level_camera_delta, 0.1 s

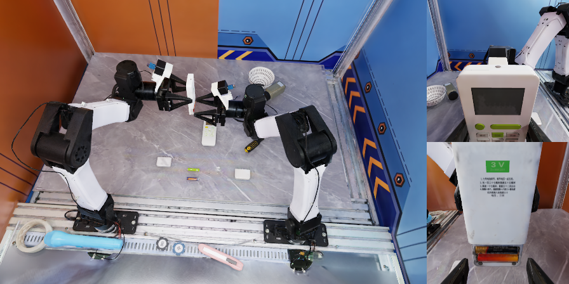R -37 659 517, -100 0 7, 7 2 100, 60. L -69 596 520, 100 0 -6, -6 -3 -100, 54. Camera 842, 1 86 50, 100 -1 0

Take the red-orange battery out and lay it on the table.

R498501500499501500499 L500500500500500500458
